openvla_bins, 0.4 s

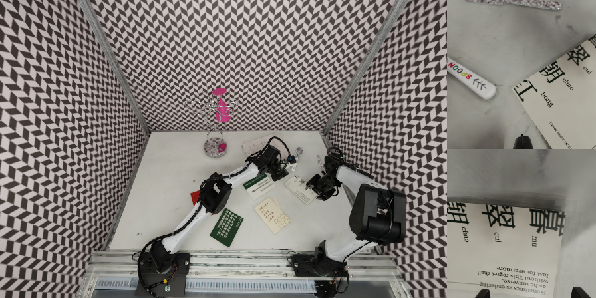R 427 206 875, -7 53 84, 64 67 -37, 55. L 326 127 951, 82 30 50, 11 77 -63, 0. Camera 871, -2 -63 -78

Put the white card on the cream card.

132 140 145 130 130 130 151 133 141 144 129 128 128 0
